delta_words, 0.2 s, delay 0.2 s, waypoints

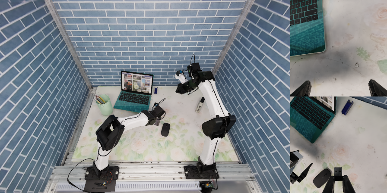R 224 613 582, -35 85 40, 87 14 46, 13. L 42 818 498, 3 80 60, 94 19 -30, 84. Camera 892, 0 75 66, 100 0 0

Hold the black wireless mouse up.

R right 10 up 50 near 50 tipaway 3 cw 5 tipleft 4 close 5 L right 40 up 30 near 30 tipaway 10 ccw 1 tipright 8 close 1
